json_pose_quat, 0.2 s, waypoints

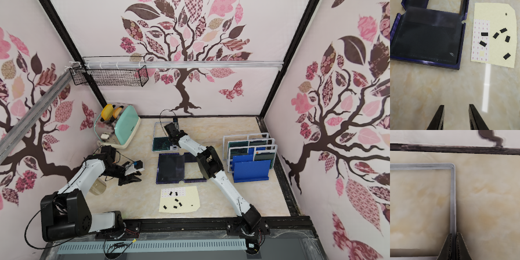R 572 61 17, 75 5 -66, 6 -100 -1, 6. L 217 230 109, 10 -59 -80, -98 -18 1, 29. Camera -127 -62 892, 64 0 -77, -2 -100 -1
{"right": {"position": [0.572, 0.061, 0.017], "rotation": [0.018, -0.911, -0.027, -0.412], "gripper": 0.006}, "left": {"position": [0.217, 0.230, 0.109], "rotation": [0.208, 0.729, -0.606, 0.240], "gripper": 0.029}}

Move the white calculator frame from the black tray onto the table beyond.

{"right": {"position": [0.576, 0.054, 0.018], "rotation": [0.001, -0.905, -0.011, -0.426], "gripper": 0.000}, "left": {"rotation": [0.209, 0.729, -0.606, 0.240]}}
